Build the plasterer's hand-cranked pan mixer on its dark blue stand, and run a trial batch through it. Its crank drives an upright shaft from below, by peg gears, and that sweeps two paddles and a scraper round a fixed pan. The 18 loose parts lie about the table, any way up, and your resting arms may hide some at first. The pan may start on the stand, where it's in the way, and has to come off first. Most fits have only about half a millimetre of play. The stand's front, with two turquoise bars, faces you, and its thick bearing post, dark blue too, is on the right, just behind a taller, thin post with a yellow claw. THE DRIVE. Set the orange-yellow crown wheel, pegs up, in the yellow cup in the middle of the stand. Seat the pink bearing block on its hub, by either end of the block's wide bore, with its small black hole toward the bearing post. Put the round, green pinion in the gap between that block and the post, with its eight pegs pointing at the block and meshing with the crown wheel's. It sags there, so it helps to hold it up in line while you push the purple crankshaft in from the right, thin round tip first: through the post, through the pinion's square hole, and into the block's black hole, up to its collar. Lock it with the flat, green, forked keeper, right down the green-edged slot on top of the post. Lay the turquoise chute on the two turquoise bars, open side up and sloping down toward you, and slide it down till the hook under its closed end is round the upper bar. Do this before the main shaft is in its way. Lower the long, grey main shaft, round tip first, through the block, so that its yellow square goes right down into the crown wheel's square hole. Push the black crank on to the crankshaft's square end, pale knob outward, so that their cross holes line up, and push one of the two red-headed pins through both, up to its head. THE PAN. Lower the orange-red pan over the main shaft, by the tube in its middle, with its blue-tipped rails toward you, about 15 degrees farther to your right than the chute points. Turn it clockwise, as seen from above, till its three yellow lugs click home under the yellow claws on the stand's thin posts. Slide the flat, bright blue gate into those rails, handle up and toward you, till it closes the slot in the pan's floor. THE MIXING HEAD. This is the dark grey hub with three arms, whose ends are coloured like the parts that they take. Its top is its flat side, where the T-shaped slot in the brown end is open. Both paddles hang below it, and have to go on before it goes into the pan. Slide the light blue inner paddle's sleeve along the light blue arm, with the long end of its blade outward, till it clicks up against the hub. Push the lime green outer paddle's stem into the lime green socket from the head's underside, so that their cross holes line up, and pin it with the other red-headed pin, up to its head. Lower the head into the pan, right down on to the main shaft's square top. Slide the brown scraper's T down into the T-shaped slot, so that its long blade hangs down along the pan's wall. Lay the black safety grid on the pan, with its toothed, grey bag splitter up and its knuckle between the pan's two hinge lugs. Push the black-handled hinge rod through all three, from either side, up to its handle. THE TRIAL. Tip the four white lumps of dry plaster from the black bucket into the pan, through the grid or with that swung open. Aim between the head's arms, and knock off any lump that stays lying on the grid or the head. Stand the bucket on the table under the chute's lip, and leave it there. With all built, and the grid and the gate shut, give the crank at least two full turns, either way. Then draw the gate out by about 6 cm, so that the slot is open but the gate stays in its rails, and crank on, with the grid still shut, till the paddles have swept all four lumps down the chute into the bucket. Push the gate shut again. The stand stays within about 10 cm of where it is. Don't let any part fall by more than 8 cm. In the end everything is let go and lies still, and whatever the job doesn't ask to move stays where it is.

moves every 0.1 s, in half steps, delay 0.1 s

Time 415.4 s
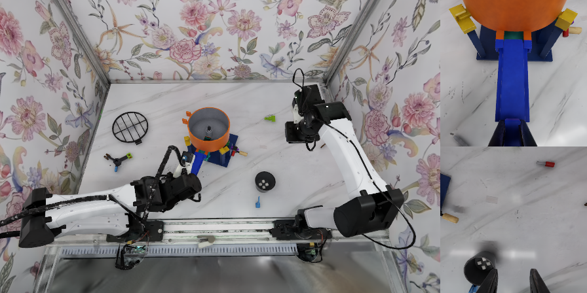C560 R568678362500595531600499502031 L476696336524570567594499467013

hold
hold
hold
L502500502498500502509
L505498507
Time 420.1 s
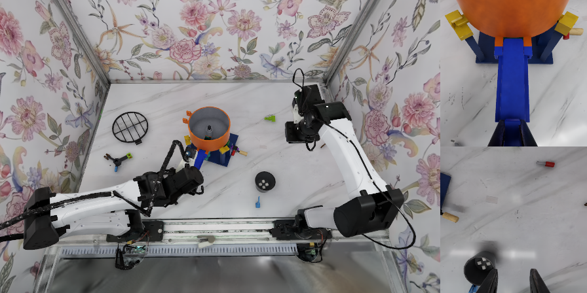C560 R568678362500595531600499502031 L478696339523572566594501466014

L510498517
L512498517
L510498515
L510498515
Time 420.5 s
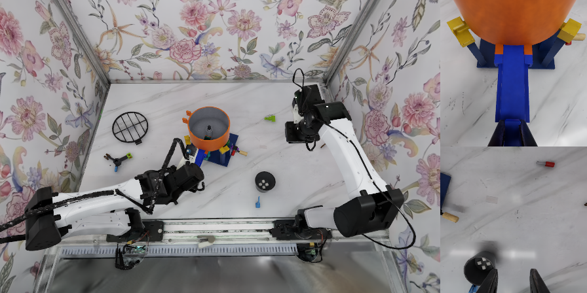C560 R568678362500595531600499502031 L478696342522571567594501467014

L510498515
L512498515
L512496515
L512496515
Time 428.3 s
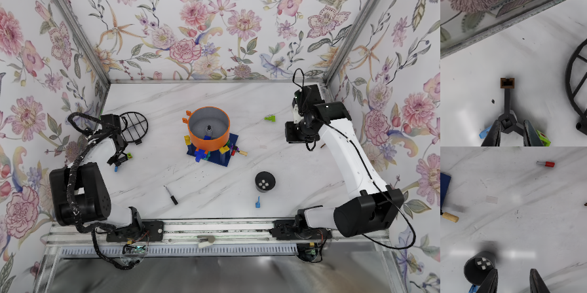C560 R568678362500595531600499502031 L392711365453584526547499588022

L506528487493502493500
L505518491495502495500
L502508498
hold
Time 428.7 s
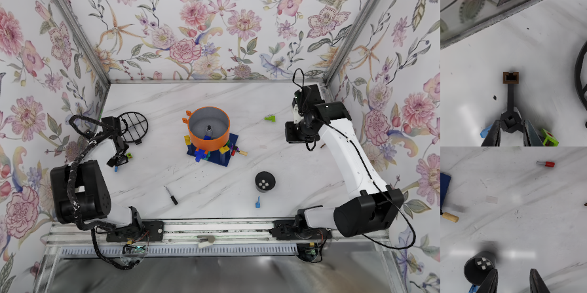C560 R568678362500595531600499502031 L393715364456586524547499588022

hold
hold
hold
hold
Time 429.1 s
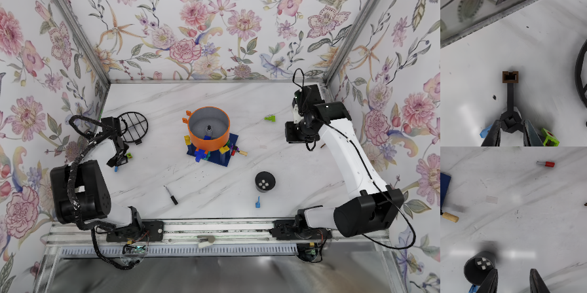C560 R568678362500595531600499502031 L393715364456587524548499588022

L492512501498498500511
L482526504498498498511
L477538507498498498507
L477540511
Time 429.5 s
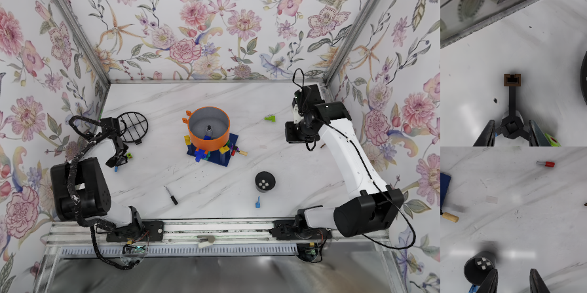C560 R568678362500595531600499502031 L391718364456587522547501588032

L480534517
L483528520
L488516518
L494506513
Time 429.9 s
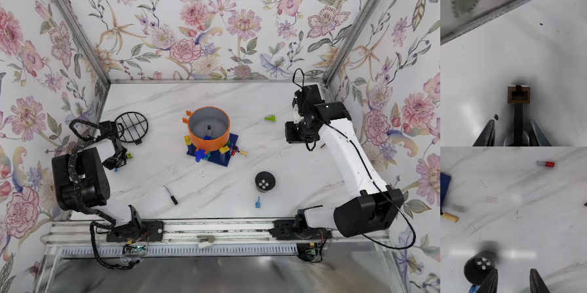C560 R568678362500595531600499502031 L388724364457588521546501589033

L497498508
L499496506
L501498504
hold
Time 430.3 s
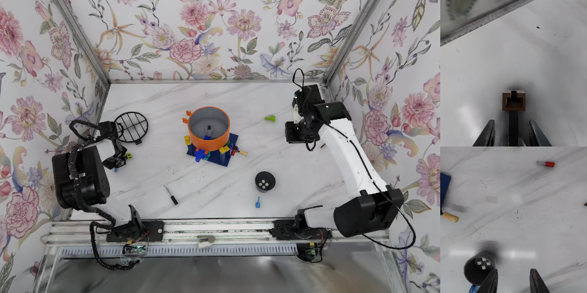C560 R568678362500595531600499502031 L387724365457587523547500588033

hold
L500498502500500500467
L500498502500500500467
L500500502500500500481
L500500500500500500481
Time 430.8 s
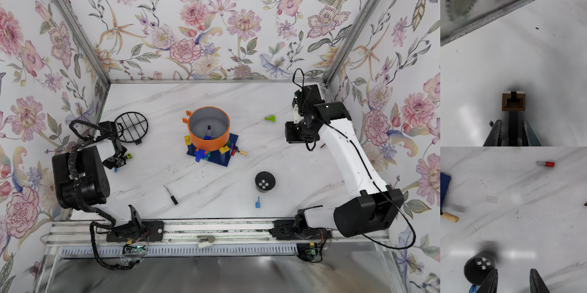C560 R568678362500595531600499502031 L387724366457587523547500588020

L500498500500500500481
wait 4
L500500500500500500514
L500500500500500500510
L500500500500500500508
hold
hold
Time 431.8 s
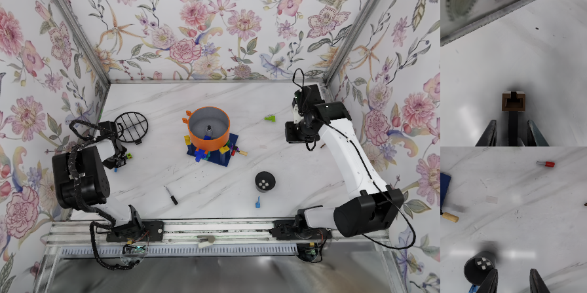C560 R568678362500595531600499502031 L387724365457587523547500588029

hold
L508486497
L513474494
L519460489
L521446491
L519444493
L515448494
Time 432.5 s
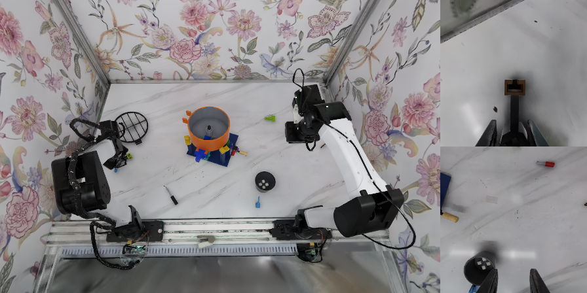C560 R568678362500595531600499502031 L390721364458588522548501588029

L507464495
L501476494
L496482497501496504500
L496482501503496504500
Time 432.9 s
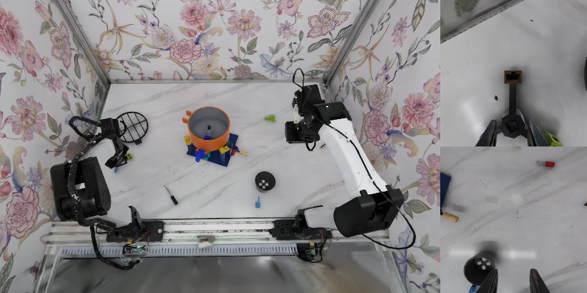C560 R568678362500595531600499502031 L392718363459588522548501588029

L495480505503496506500
L495480505505496505500
L495482505505496505500
L494486503
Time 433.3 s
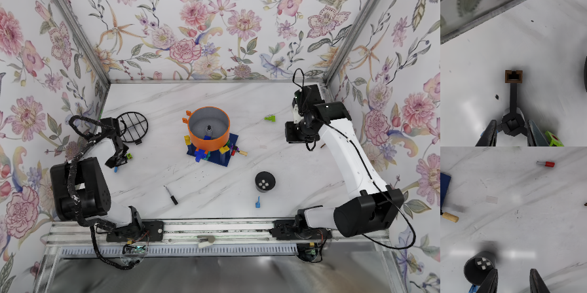C560 R568678362500595531600499502031 L392717363458588522548501588029

L496492503
hold
hold
hold
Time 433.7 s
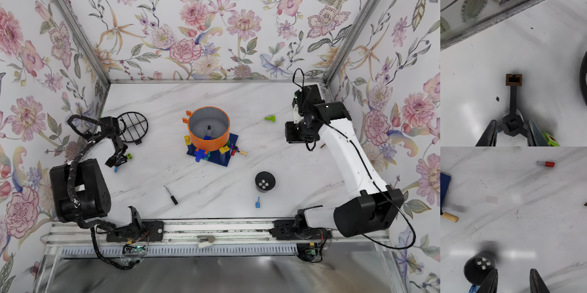C560 R568678362500595531600499502031 L392715363456587523546500589029

hold
L494514503500502500504
L487528506500504500500
L481542509
L479556509
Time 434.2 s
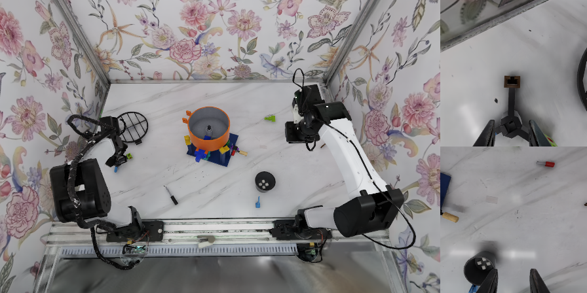C560 R568678362500595531600499502031 L391715364456586524547500588032

L482562504496504497500
L485556506497506496500
L493542505499506496500
L498532502499506496500
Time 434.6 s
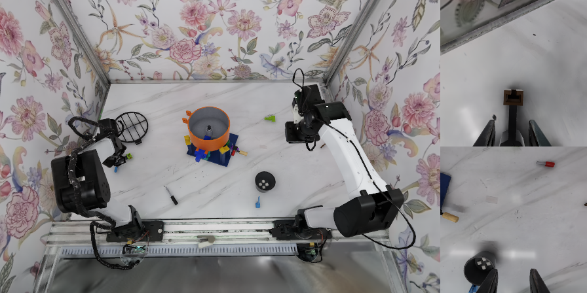C560 R568678362500595531600499502031 L387721366455586523546501589032

L504526497497506496500
L505526495497504494500
L505528493495504495500
L505528491495504495500
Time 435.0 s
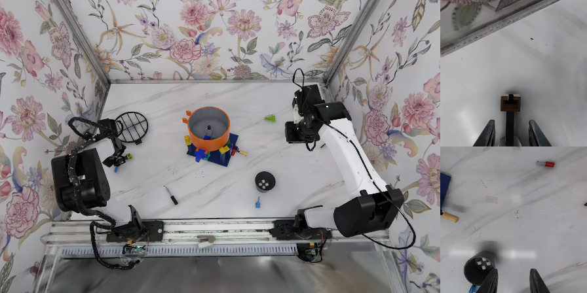C560 R568678362500595531600499502031 L387721367454586524547500588032

L505524491495504495500
L503514494
L502504502
hold
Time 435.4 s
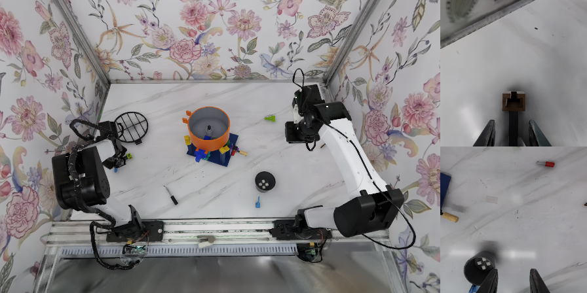C560 R568678362500595531600499502031 L387724366457587523548501588032

hold
hold
hold
L500500498500500500468
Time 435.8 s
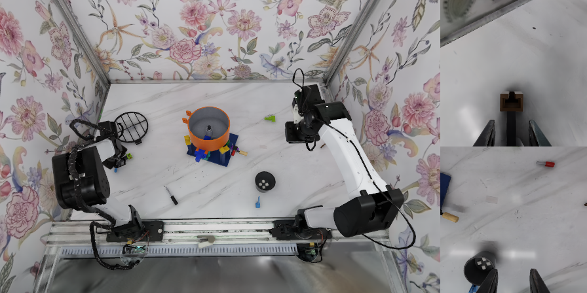C560 R568678362500595531600499502031 L387724366457587524549500587032

L500500498500500500468
L500500498500500500487
L499502496500498500494
L499502496500498500494
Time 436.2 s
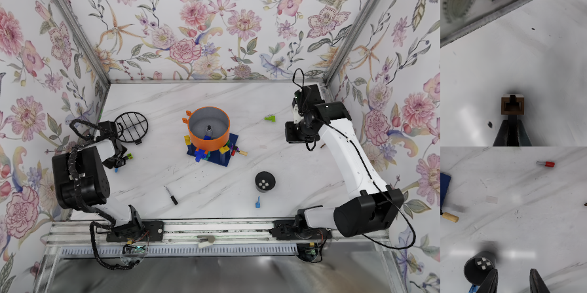C560 R568678362500595531600499502031 L387724366457587524549500587007

L501502496500500500494
hold
hold
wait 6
R490488487498492500511 L501486496
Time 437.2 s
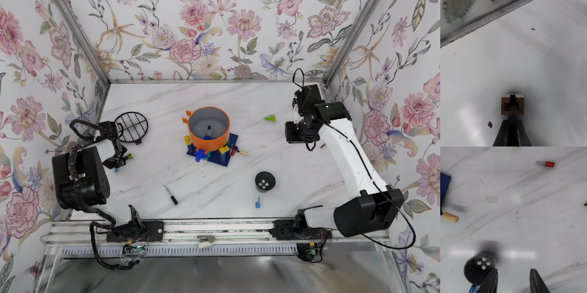C560 R568678362500595531600499502031 L387724366457587524549500587007

R481478476498484500511 L501472496
R457484451496460499506 L501456496
R435492432496438499500 L500440500
R420514412496418497500 L497432508
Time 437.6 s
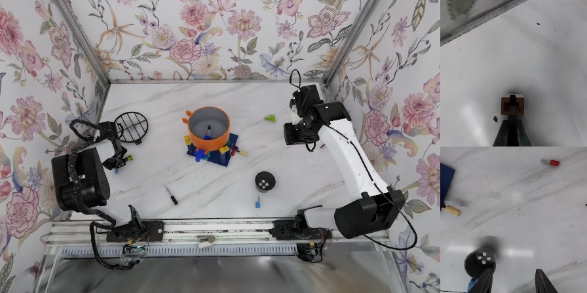C560 R565676359498595530599498512041 L388723364458588522549502587007

R420540400491408495500 L496434515
R426562395489402493500 L497452510
R432568398491400495500 L497466508
R438574399494400499500 L497472508
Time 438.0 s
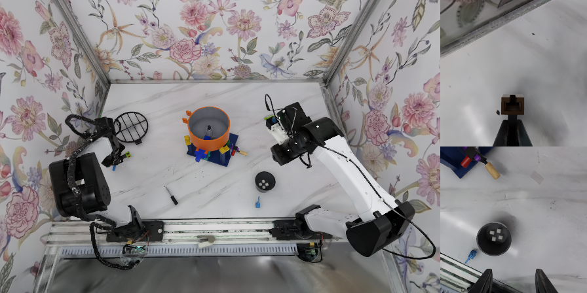C560 R554680346489596525587497549041 L388718365457588522549501587007

R441578401498398502500 L496472513
R449584406501402504500 L496470515506500503494
R454588411501406504500 L496470515506500503494
R464582428501422506500 L496472515506500503494
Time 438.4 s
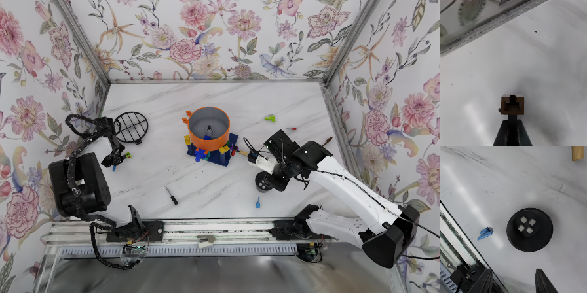C560 R547695327481597512547498588041 L388717364458588521549502587007

R468576442501434508500 L497480508
R475560463501456508500 L498492502
R477546477501470508500
R480526488501482508500
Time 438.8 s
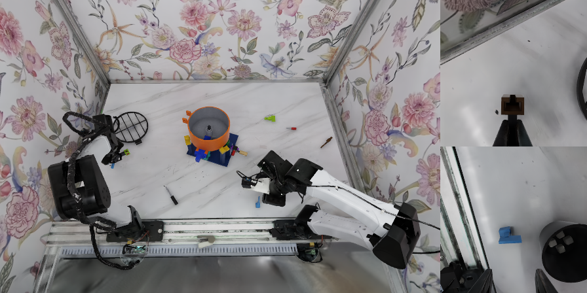C560 R544708319479598506518498598041 L387714366457587524549500587007

R485512492499488506500
R489506493499492504500
R493506491496494503500
R496506488496494503500
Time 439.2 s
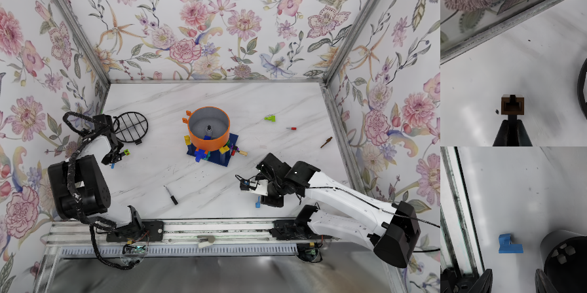C560 R543709319476597507515497599041 L387714366457587524549500587007

R498506488494494501500
R498506488496496501500
R499504492
R501504494
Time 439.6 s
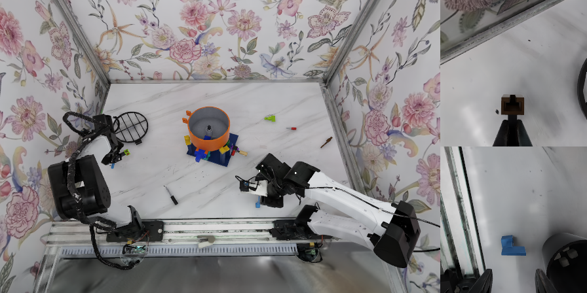C560 R542710318475597505513498599041 L387714366457587524549500587007

hold
hold
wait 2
R499514504500502500506
R497530506498504498506
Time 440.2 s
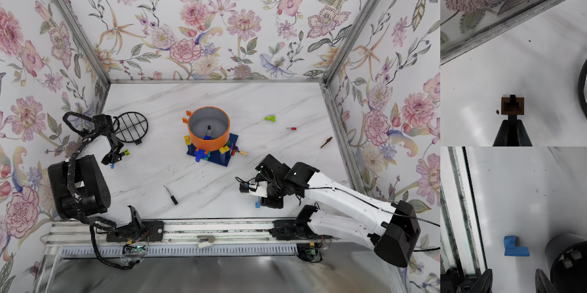C560 R542710318475597504512499599042 L387714365457587523549501587007

R493542507
R485546508
R481540509
R481536511
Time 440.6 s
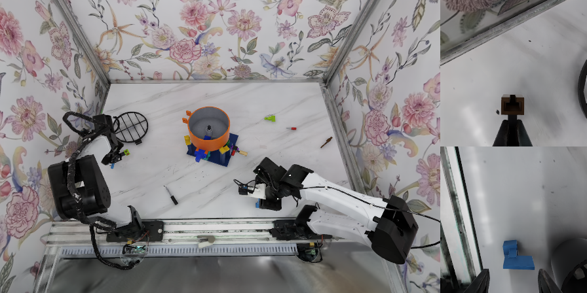C560 R543717317478598502512501599046 L387714365457587523549501587007

R481518513504502503500
R485508512504502503500
R491500509
R495500507
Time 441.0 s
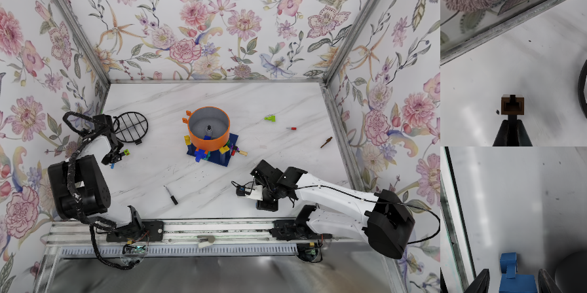C560 R541721318477597502512500599046 L387714365457587523549501587007

hold
hold
R500502502502502498460
R502502502502502498460
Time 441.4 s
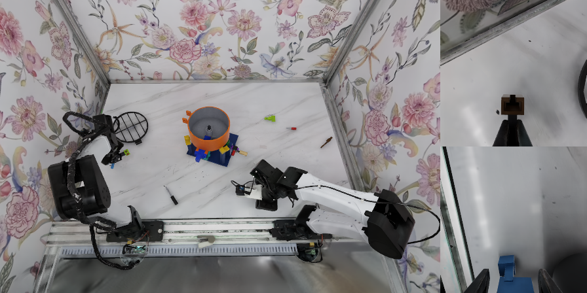C560 R540721318476597503512500599036 L387714365457587523549501587007

R502502502500502498473
R502502502500502498474
R502502502500502498474
hold
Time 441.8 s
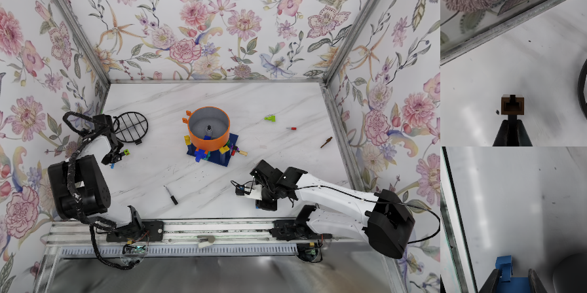C560 R540721318476597504513500599027 L387714365457587524549501587007

hold
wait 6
R504492501 L512496517510502497494
R504482501 L524488531518504496494
R504470501 L550474558535510493494
